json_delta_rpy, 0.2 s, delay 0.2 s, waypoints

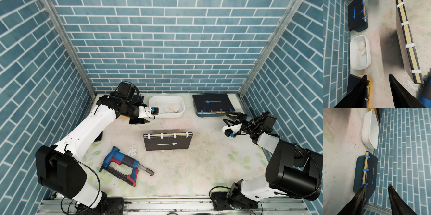R 372 -344 164, 77 57 -27, 27 9 96, 48. L 348 86 224, 28 -56 -78, -92 8 -39, 48. Camera -74 39 800, 64 -3 -77, -5 -100 1

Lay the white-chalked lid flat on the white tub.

{"right": {"position": {"x": -6.8, "y": 4.5, "z": -10.1}, "rotation": {"roll": 1.5, "pitch": 2.8, "yaw": 0.8}, "grip": 0.52}, "left": {"position": {"x": -71.2, "y": -66.8, "z": -14.0}, "rotation": {"roll": 11.2, "pitch": 21.9, "yaw": 9.9}}}
